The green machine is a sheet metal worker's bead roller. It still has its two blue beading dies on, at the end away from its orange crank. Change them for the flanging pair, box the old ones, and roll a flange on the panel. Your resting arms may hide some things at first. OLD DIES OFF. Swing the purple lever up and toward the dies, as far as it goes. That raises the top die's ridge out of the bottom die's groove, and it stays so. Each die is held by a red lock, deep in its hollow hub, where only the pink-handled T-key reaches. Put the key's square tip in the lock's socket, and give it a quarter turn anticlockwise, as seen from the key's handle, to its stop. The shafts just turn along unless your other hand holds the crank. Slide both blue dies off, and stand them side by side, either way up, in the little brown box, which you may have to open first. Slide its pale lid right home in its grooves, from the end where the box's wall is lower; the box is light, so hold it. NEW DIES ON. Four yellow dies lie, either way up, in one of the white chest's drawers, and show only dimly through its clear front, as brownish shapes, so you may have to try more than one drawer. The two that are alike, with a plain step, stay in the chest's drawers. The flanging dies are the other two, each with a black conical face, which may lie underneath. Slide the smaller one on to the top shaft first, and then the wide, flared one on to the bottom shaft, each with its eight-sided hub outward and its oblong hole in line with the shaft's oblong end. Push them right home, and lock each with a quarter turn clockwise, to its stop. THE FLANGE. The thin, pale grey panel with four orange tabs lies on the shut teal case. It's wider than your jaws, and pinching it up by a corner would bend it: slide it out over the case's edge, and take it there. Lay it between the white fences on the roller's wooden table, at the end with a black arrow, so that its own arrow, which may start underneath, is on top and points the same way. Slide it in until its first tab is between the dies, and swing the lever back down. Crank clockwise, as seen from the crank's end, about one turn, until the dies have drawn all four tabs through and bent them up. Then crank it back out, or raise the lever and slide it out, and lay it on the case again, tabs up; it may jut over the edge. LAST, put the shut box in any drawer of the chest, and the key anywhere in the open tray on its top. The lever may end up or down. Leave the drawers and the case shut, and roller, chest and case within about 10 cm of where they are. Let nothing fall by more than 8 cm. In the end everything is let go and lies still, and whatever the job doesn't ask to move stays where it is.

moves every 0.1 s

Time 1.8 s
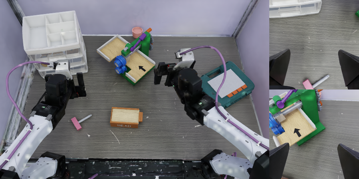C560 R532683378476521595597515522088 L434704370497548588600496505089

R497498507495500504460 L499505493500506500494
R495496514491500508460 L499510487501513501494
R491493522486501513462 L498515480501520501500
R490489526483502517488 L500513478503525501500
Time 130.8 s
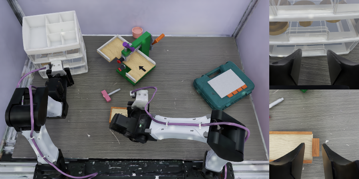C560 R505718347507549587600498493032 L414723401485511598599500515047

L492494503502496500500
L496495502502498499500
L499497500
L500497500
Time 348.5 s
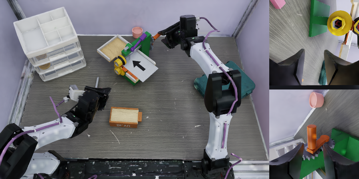C560 R533700436472555579543580459036 L469719370512546588528413541036

R500497500
R499497499
R499498499
R499498499
R499499499
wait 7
R498503504
R497507510
R496510515
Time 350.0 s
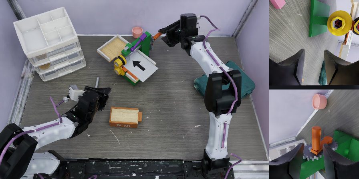C560 R533698438472553580543582461036 L469719370512546588528413541036

R495517517499501500500
R495524514
R495524513497501499500
R498517510
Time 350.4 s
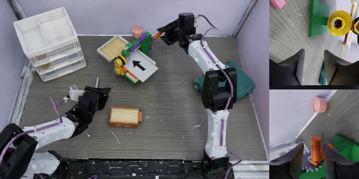C560 R532702442472553580543581461036 L469719370512546588528413541036

R499511507
R500510502
R500509502
R500510501498501499493
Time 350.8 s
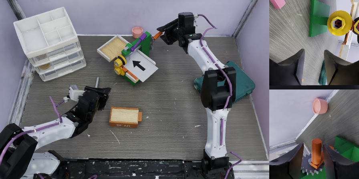C560 R532702443473553580542582461035 L469719370512546588528413541036

R500510501498501499493
R500510501498501500494
R499508501
R499505500
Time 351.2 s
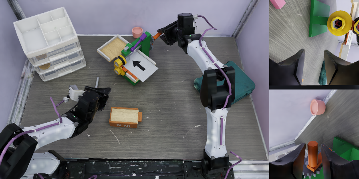C560 R533704444474554580542581459029 L469719370512546588528413541036

hold
R499499499500500500479
R499499499500499500479
R498499499500499500486
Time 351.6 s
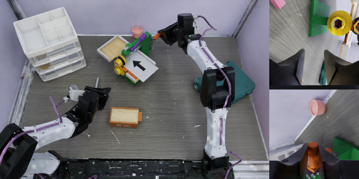C560 R533704444474554580542581459018 L469719370512546588528413541036

R499500499500499500491
R499500499500499500491
R499500499500499500491
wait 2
R491496505501496503490
R483491511502494505490
R474493518502490509490
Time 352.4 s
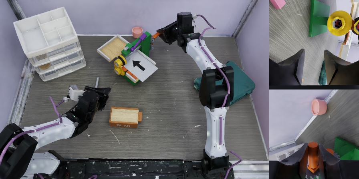C560 R531704446472554579542582460018 L469719370512546588528413541036

R469497522502488511490
R470507520501487511490
R473515517500488510490
R478521513500490509490
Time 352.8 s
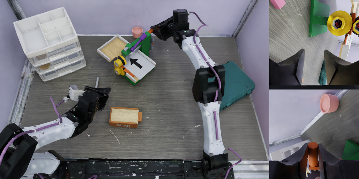C560 R523706453460550577537585464018 L469719370512546588528413541036

R482527510499491507490
R485532507498492506490
R487537506497493505490
R491542503497494504490
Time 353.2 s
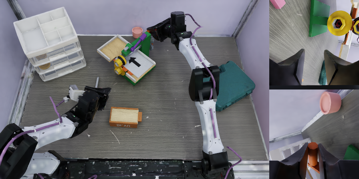C560 R520713456453548574535587466018 L469719370512546588528413541036

R495545500496496502490
R501550495494498500490
R505554490493499499490
R505546490493499499490
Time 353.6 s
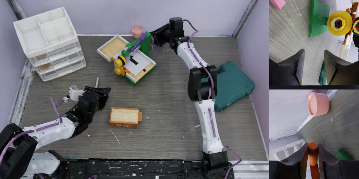C560 R520724456452550572536586465018 L469719370512546588528413541036

R509547487492501498490
R510547484492504496490
R512553482490505495490
R516549481491507493490
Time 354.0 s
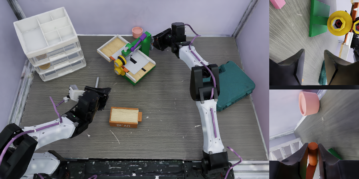C560 R522728454451549572535587465018 L469719370512546588528413541036

R519545480492509491490
R523539478493511490490
R524530478494511489490
R525523477495512488490
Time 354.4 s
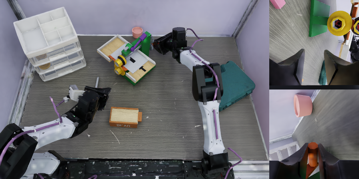C560 R526730450458549576536586465018 L469719370512546588528413541036

R527517476496512488490
R529510475496513487490
R529504476497512487490
R528496477497512487490
